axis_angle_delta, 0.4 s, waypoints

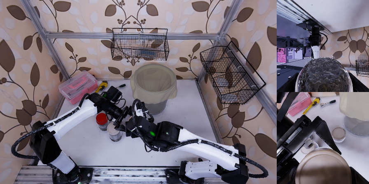R 181 -36 275, 63 38 -67, 29 -92 -25, 86. L 191 -25 240, -36 -80 -49, 90 -44 5, 80. Camera -131 -54 895, 64 1 -77, 1 -100 0

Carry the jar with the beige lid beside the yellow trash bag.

right position: 0.0 -0.2 0.0; rotation: -0.84 -0.15 -0.52 0.5; gripper: 6.3
left position: 0.0 0.0 0.1; rotation: -0.50 0.85 -0.17 0.3; gripper: 5.7
